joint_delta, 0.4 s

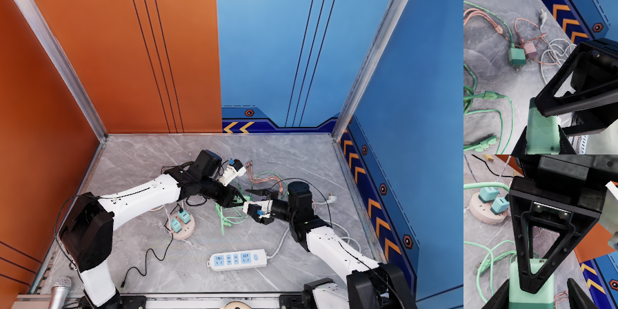R joints 14 68 26 16 -43 -62, 282 -114 169, 47 83 -31, 73 -17 67, 57. L joints -43 106 81 -25 36 -13, 280 -91 168, -1 -79 -62, -68 -45 58, 25. Camera -124 -61 875, 65 0 -76, 0 -100 0

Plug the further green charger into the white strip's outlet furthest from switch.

R418397484369440459501 L500502503502502493489
